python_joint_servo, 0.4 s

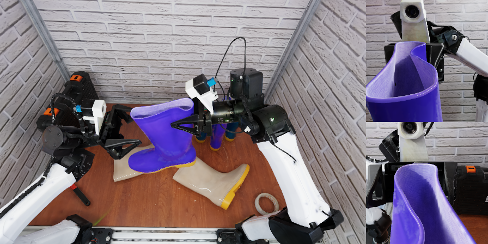R joints 26 81 110 -53 -61 -22, 213 -38 498, 1 98 -19, 100 -1 1, 51. L joints -24 62 53 48 59 -34, 192 62 479, 1 -95 32, -100 -2 -1, 94. Camera -111 -42 868, 64 -3 -77, 0 -100 4
right.servo_j([0.461, 1.408, 1.922, -0.920, -1.065, -0.385])
right.gripper.move(0.051)
left.servo_j([-0.415, 1.083, 0.925, 0.830, 1.036, -0.586])
left.gripper.move(0.094)

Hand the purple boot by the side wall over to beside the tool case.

right.gripper.move(0.010)
left.servo_j([-0.562, 1.156, 1.038, 0.614, 0.885, -0.398])
